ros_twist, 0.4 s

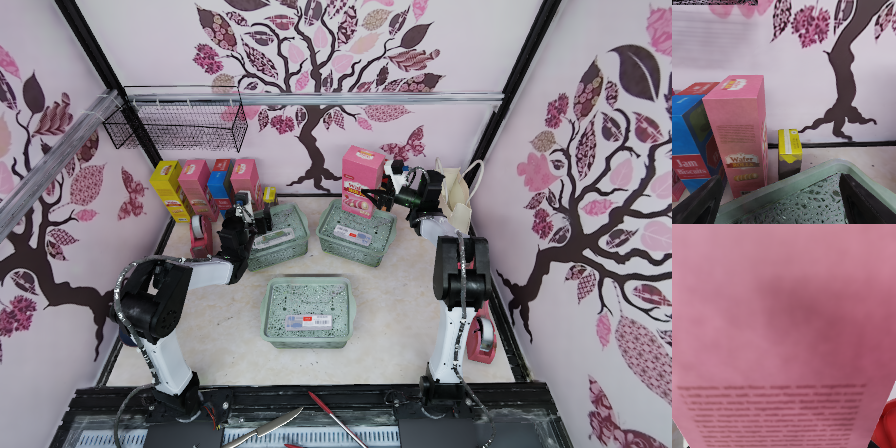R 537 -170 266, 45 89 0, 89 -45 1, 61. L 514 190 200, 100 -4 -7, -4 -100 -1, 84. Camera -128 -59 891, 64 -1 -77, -1 -100 0

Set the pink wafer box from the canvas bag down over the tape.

right_twist: {linear: {x: 0.002, y: 0.004, z: -0.083}, angular: {x: 0.01, y: 0.03, z: 0.15}}
right_gripper: {position: 0.020}
left_twist: {linear: {x: 0.055, y: 0.096, z: -0.021}, angular: {x: 0.02, y: 0.55, z: 0.08}}
left_gripper: {position: 0.084}
